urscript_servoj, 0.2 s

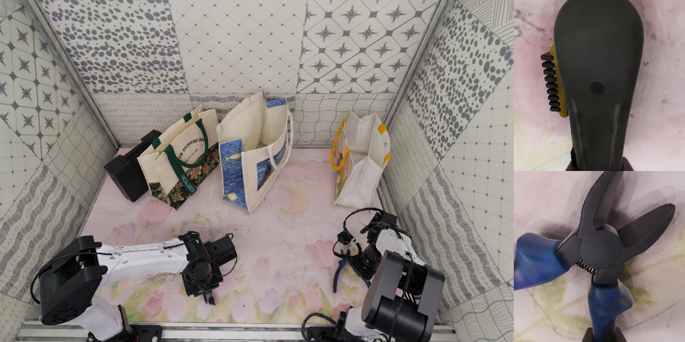R joints -25 82 40 -48 0 -60, 185 -392 18, -2 0 -100, 57 -82 -1, 12. L joints -59 94 54 -53 -1 -83, 132 91 30, -3 4 -100, 42 -91 -5, 26. Camera -112 -74 885, 63 2 -77, 1 -100 -1
servoj([-0.4347, 1.4362, 0.7068, -0.8402, 0.0079, -1.0538]) # right
rq_move(222) # right
servoj([-1.0239, 1.6347, 0.9412, -0.9212, -0.0235, -1.4551]) # left
rq_move(186) # left

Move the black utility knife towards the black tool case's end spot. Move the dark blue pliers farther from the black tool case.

rq_move(255) # right
servoj([-1.0273, 1.6414, 0.9219, -0.8563, -0.0179, -1.4661]) # left
rq_move(255) # left
